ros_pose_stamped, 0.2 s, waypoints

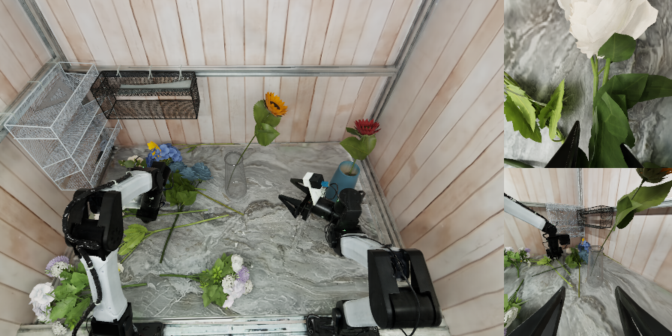R 345 -168 226, 58 82 -1, 82 -58 -1, 70. L 373 322 32, -1 38 -92, 100 -4 -2, 30. Camera -117 -42 901, 63 -2 -77, -3 -100 0
right_pose: {position: {x: 0.3453, y: -0.1679, z: 0.2260}, orientation: {x: -0.632, y: -0.322, z: -0.624, w: 0.328}}
right_gripper: {position: 0.0702}
left_pose: {position: {x: 0.3734, y: 0.3222, z: 0.0320}, orientation: {x: -0.709, y: -0.678, z: -0.131, w: 0.143}}
left_gripper: {position: 0.0302}

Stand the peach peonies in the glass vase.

right_pose: {position: {x: 0.3452, y: -0.1679, z: 0.2261}, orientation: {x: -0.632, y: -0.322, z: -0.624, w: 0.328}}
right_gripper: {position: 0.0705}
left_pose: {position: {x: 0.3786, y: 0.3308, z: 0.0219}, orientation: {x: -0.711, y: -0.671, z: -0.147, w: 0.148}}
left_gripper: {position: 0.0305}
